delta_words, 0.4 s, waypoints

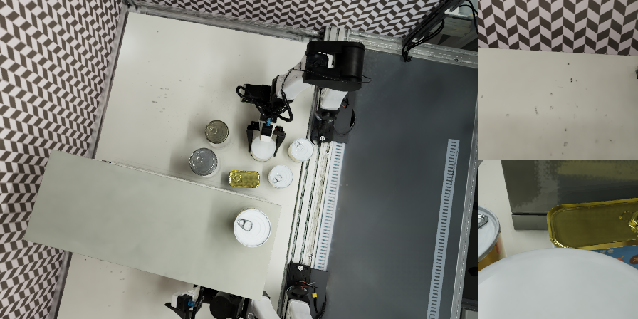R 67 990 127, -17 24 -95, -98 1 18, 77. L -202 918 -280, -98 16 9, 10 0 100, 95. Camera 1038, -1 100 10, 100 1 0

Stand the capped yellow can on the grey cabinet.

R right 0 close 43 L right 0
